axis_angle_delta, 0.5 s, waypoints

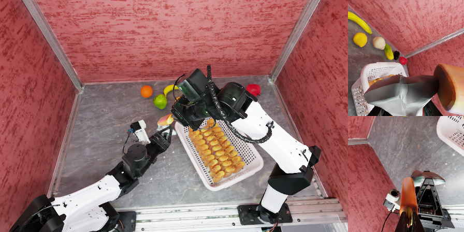R 265 30 336, 37 50 -79, -48 -62 -62, 5. L 277 64 221, 82 -56 -9, -20 -44 88, 41. Camera -107 44 890, 56 -1 -83, -5 -100 -2

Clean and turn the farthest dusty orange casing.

right position: 2.5 -5.9 -2.1; rotation: -0.82 -0.16 0.55 15.4; gripper: 0.0
left position: 0.0 -0.1 0.3; rotation: -0.31 -0.77 -0.55 0.7; gripper: 3.1
